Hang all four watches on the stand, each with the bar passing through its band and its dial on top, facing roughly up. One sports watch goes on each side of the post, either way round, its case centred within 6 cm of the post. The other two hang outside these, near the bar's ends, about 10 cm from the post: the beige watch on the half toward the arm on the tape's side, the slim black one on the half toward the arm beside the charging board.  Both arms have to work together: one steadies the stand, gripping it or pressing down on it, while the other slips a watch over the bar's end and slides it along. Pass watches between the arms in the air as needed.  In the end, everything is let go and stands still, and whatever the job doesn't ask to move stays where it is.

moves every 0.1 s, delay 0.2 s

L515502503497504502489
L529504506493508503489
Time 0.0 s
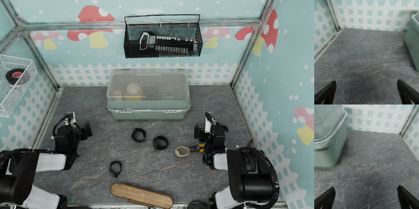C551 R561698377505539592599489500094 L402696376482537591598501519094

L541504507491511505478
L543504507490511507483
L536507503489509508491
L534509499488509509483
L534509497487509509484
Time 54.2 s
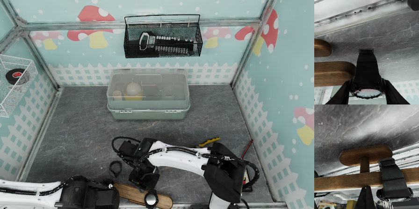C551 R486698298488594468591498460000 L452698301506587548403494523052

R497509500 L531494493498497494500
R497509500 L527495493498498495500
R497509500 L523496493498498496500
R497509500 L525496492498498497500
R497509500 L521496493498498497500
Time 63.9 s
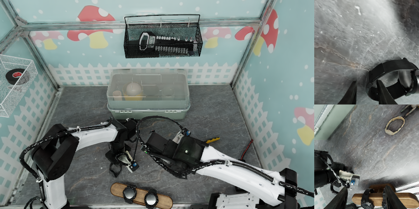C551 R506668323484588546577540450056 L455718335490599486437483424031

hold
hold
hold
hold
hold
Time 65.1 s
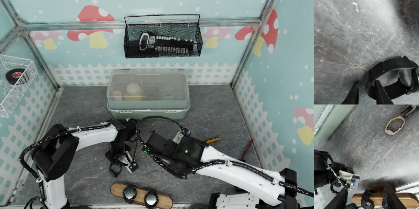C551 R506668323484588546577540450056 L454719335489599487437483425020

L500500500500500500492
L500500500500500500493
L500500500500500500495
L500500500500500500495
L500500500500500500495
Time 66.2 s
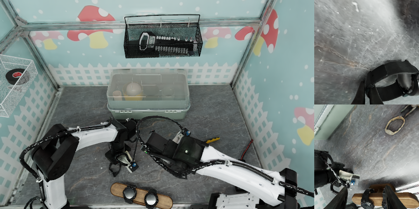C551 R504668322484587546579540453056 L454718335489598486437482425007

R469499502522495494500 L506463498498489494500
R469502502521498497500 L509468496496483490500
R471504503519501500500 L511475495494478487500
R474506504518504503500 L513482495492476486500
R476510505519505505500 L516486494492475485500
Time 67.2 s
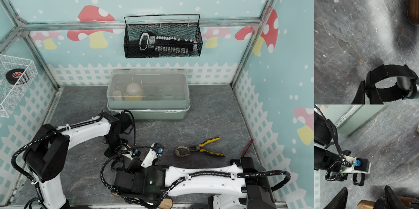C551 R482676319481566572581552474056 L459711334514596475467481408007

R500502514507503502500 L524481502491476481500
R502500509505502500500 L524479503491476481500
R505502507505502498500 L524477504490476481500
R507503506504502497500 L524475506490477481500
R508504506504502496500 L524473507489477480500
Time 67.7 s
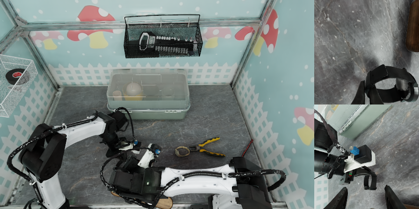C551 R479677322477562575576559474056 L464709335535589472490473404007

R507503505503501496500 L523472507489478480500
R504502503502501498500 L523470507488479480500
R502501502 L522469508489480480500
L520469508489482482500
L517470507491485483500
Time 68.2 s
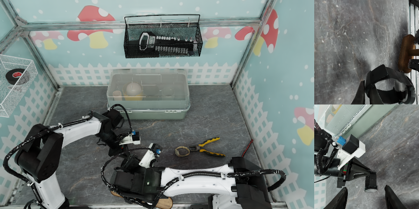C551 R481677323480560578578558475056 L469705337556578472510460409007

L515471507492488484500
L513472506493490485500
L512472506494491486500
L511472506494491486500
L510474505496492488500
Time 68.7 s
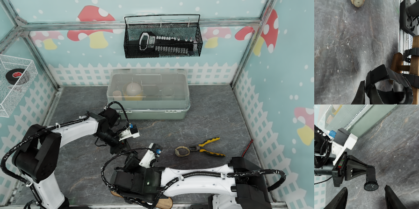C551 R481677324480560578578558475056 L472701338568568472519447417007

L509477504498495489500
L508479504500497491500
L506481503501498492500
L505482503502499493500
L505482503502499493500
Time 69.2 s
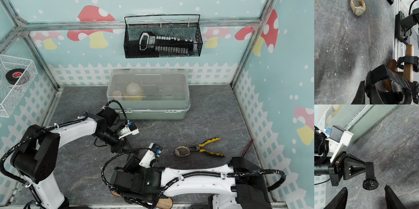C551 R481678324480560578578558475056 L473699339572564473521442421007

L504484503502499494500
L503490502501500496500
L502496501
hold
hold
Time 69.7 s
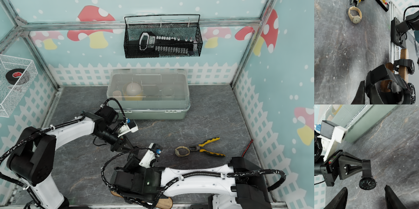C551 R481678324480560578578558475056 L474694339576559475518442420007

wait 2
R495507497502500498500
R491512495504501497500
R487517496505502496500
R485516498507502498500
R488505500506502501500
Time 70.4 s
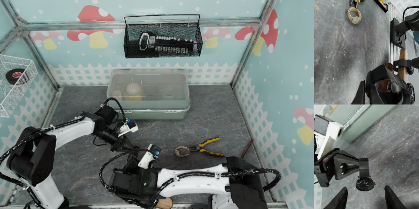C551 R480683323484560578581554475056 L474694339577559475518442420007

R489500504507502503500 L500502500
R490498506507502503500 L499502500
R490501506506501501500 L500502500
R493501505505501500500 L499503499
R495499506504501500500 L499503499
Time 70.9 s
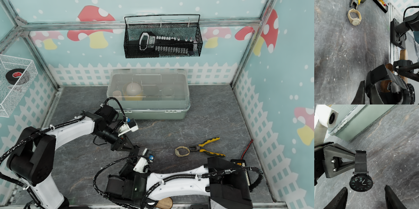C551 R476688324486556581581554477056 L475693340577559475518443420007

R496498507504500501500 L499502500
R496499508503500501500 L499502499
R497501509
R497502509
R497502506
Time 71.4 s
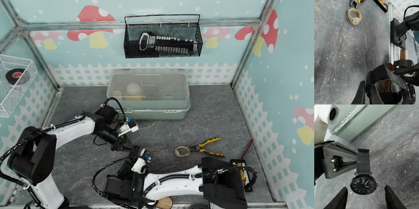C551 R474689326486555582580555477056 L475694340577559475518443420007

R498500504
R499499502
hold
hold
hold
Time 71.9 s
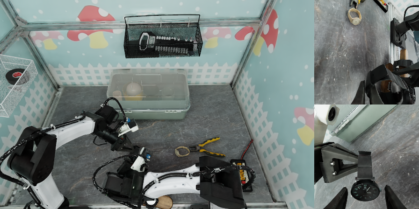C551 R474690327485554583580555478056 L475694340577559475518443420007

hold
R500499501501500499495
R500499501501500499495
R500499501501501500490
R500499501501501500490
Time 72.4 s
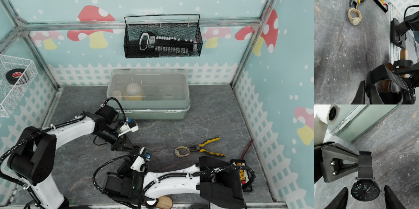C551 R474690327485554583581555479050 L475694340577559475518443420007

R500499500501500500490
R500499500500500500490
R499498500500500501490
R499499500500500501490
R499499500500500501495
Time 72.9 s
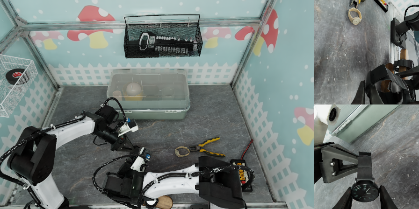C551 R474690327486554583581554479040 L475694340576559475518443420007

R499498500500500501495
R499499500500500501495 L500500500500500500514
R499499500500500501505 L500500500500500500513
L501500500500500500509
hold
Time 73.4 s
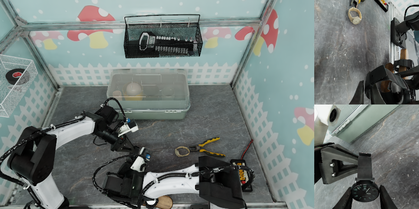C551 R474690327486554583581555479040 L474694340576559475518443420019

hold
hold
R513502494498500500500 L489491501502501500500
R526505489496499500500 L478483502504502500500
R538498483491498499500 L474480491510505500508
R540488481486497500500 L476478481517510499508
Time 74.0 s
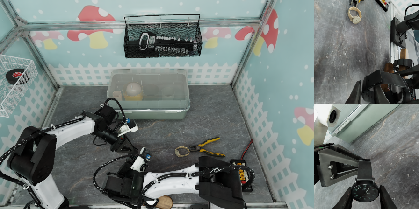C551 R477691327487554583581554478040 L472694339576560474519442421019

R527486483487497501500 L485482478516510499505
R530493481486496498500 L488491472517512500513
R536502479484496493500 L489498468519513501512
R543507476482495490500 L488500463522515501518
R546506475482495489500 L489495463526516499512
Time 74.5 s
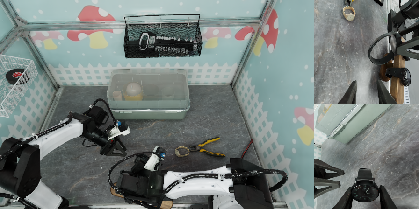C551 R488685323483562576580553474040 L465690331574564477510456411037

R548512475482495487500 L490493467527515498518
R550516474482495485500 L490494468527515498512
R549519474483495484500 L489495469528514498518
R549519475483495484500 L489497471528514498512
R547518475483495484500 L488500472528513497511
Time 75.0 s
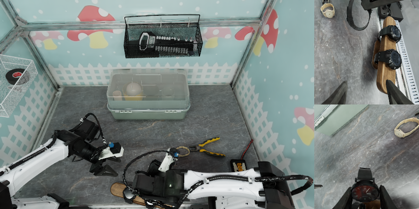C551 R503685316486575564586541470040 L460687314571569484493484402065

R546518474483495485500 L489502475527513497505
R546517470481494485500 L495512481523510497500
R548518466479494485500 L502520487520508497500
R537514472482495487500 L505517496513505498500
R534512467479495488500 L506507505510502498500
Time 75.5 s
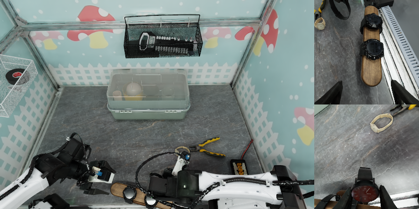C551 R516690309493586550592525470040 L456691301571570493477514404075

R531511462476494489500 L507498511507499498500
R527508466479495491500 L506497510506499498500
R523505464479495493500 L504498507504499498500
R519504464479496494500 L503498505503499498500
R516502464479496495500 L503498504
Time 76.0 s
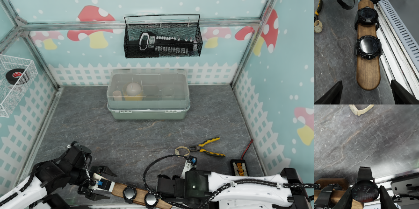C551 R524692300498595533595512470040 L457693301571570496475520405075

R513500470483496496500 L503497505
R508502474485497497500 L503497504
R505503478487497498500 L502498503
R503504480488497498500 L501498501
R502505481489497497500 L501499500
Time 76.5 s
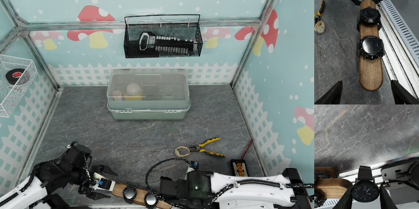C551 R526693292500598517596505471040 L457693302572569497476522405075

R501506482489497497500
R500507483489497498500
R501507483489497498500
R502506485491498498500
R504505487493498497500
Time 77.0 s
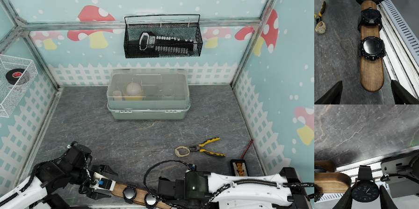C551 R525695289500600509596503473040 L458693302572569497476522405075

R505503490494499498500
R506503491494499498500
R507502491495499497500
R507502491495499497500
R507501493496499497500
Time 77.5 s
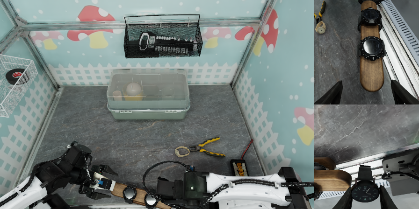C551 R524696288499600507596502473040 L458693302572569497476522405075

R507501494497499497500
R506501496498499498500
R504500498
R502500500
hold
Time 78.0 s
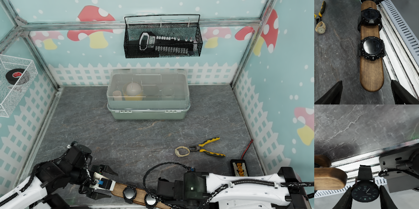C551 R526696286502600503597499474040 L458693302572569497476522405075

hold
hold
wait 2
R498501501 L502507499500500501495
R496503501500499499500 L504514498500499501495
R494504502 L507519498500498501495
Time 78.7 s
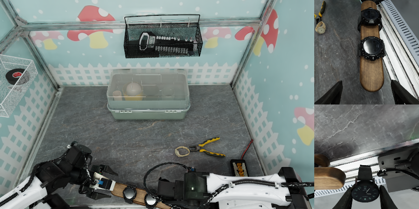C551 R526696286502600503597499475040 L458694302572569497475522406073

R491504503500498499500 L508520501501497500500
R489503503 L510518505502497499500
R487502503 L512517507502497499500
R488500503 L509511507502497499495
R489499502 L507504507502497498495
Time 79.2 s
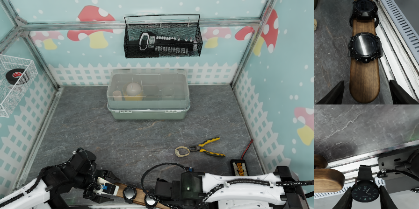C551 R525697286505600503597496477040 L460702300570571496475520405070

R490498502 L505499507502498497495
R491498502 L503498505502499498500
R491498502 L502499503
R491498502 L501500502
R492497501 L501500502
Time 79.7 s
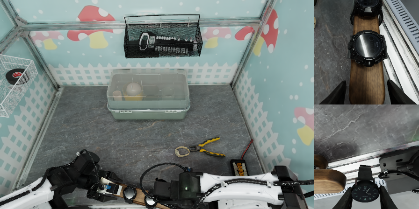C551 R524698286505600503597496477040 L461703301571570498476521405064

R494497501
R496498501 L500501501500499500495
L499501500500500500495
L499501500500500500490
L500500500500500500490
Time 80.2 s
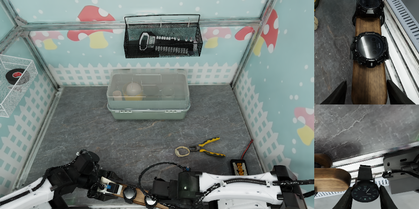C551 R523697286503600503597498477040 L462703301571570499477522405060

L500500499500500500490
L500500499500500500490
L500500500500500500490
L499500500500500500495
L500500500500500500495
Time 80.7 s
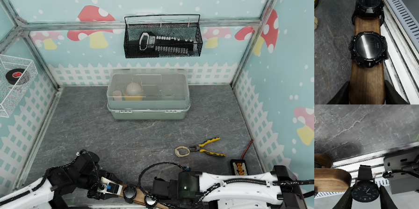C551 R523697286502600503597498477040 L462703301571570499477521405050

R494499501 L500500499500500500495
R487499503 L500500499500500500505
R482500505
R480500505
R480500505
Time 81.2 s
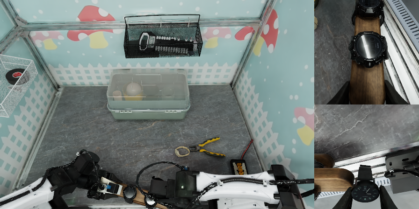C551 R520697287504600503597497477040 L462703301571570499477521405050

R481500504
R485500504
R489502501504499500500
R491503500507499499500
R492503500510500498500
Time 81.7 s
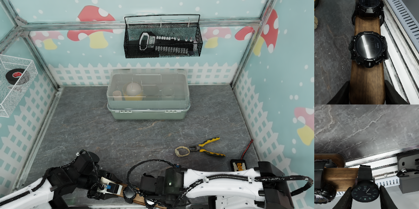C551 R513697289503600503597497477040 L462703301571570499477521405050

R492503501512501498500
R491503502513502498500
R491503503513502498500
R493502503510503499500
R495501503507503501500
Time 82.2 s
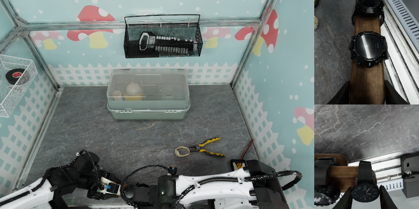C551 R510699287507599514598496479040 L462703301571570499477522405050

R497500503504502501500
R498500502503501501500
hold
hold
hold
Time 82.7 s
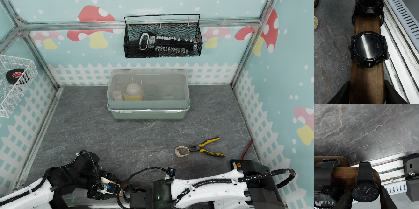C551 R509699288507598518597497476040 L462703301571570499477522405050

hold
hold
hold
hold
hold
